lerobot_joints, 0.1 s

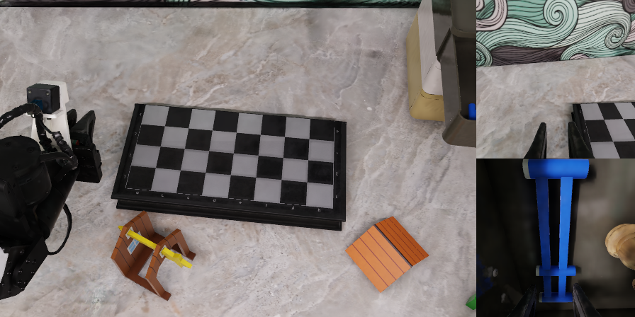R joints -19 115 111 -86 0 -99, 361 -421 171, 0 0 -100, 99 -15 0, 36. L joints -16 86 20 51 -10 -2, 380 222 138, 96 -11 -25, -11 -99 -1, 20. Camera -24 -11 731, 50 1 -87, 1 -100 -1
{"right_j1.pos": -18.6, "right_j2.pos": 115.4, "right_j3.pos": 110.7, "right_j4.pos": -86.0, "right_j5.pos": 0.1, "right_j6.pos": -99.2, "right_grip.pos": 38, "left_j1.pos": -16.1, "left_j2.pos": 85.9, "left_j3.pos": 20.1, "left_j4.pos": 50.6, "left_j5.pos": -10.0, "left_j6.pos": -1.9, "left_grip.pos": 21}

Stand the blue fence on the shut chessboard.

{"right_j1.pos": -18.6, "right_j2.pos": 115.1, "right_j3.pos": 109.0, "right_j4.pos": -84.4, "right_j5.pos": 0.1, "right_j6.pos": -99.2, "right_grip.pos": 37, "left_j1.pos": -16.1, "left_j2.pos": 85.9, "left_j3.pos": 20.1, "left_j4.pos": 50.6, "left_j5.pos": -10.0, "left_j6.pos": -1.9, "left_grip.pos": 21}
